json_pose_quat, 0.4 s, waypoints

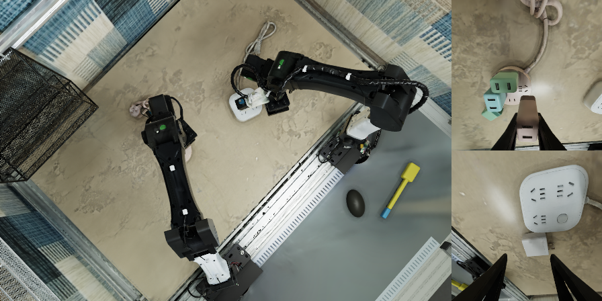R 267 -198 87, -6 7 -100, 87 -49 -9, 64. L 379 84 107, -1 -3 -100, -7 -100 3, 26. Camera 212 63 1011, 6 -6 -100, -73 -68 0
{"right": {"position": [0.267, -0.198, 0.087], "rotation": [0.046, -0.862, -0.504, 0.011], "gripper": 0.064}, "left": {"position": [0.379, 0.084, 0.107], "rotation": [0.017, 0.999, -0.034, -0.006], "gripper": 0.026}}

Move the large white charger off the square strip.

{"right": {"position": [0.264, -0.219, 0.067], "rotation": [0.000, -0.801, -0.598, 0.007], "gripper": 0.065}, "left": {"position": [0.379, 0.093, 0.101], "rotation": [-0.004, 0.999, -0.034, -0.010], "gripper": 0.000}}
